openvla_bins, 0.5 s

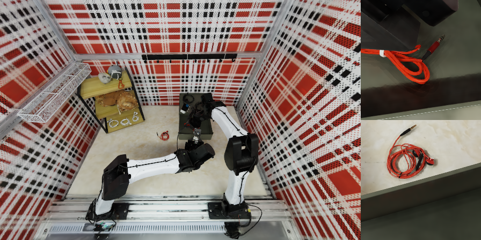R 42 14 774, -68 31 67, 28 -73 62, 53. L 85 115 710, 15 -40 90, 99 13 -10, 28. Camera 794, -1 -64 -77

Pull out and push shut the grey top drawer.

128 111 107 128 128 128 159 128 128 128 128 128 128 0
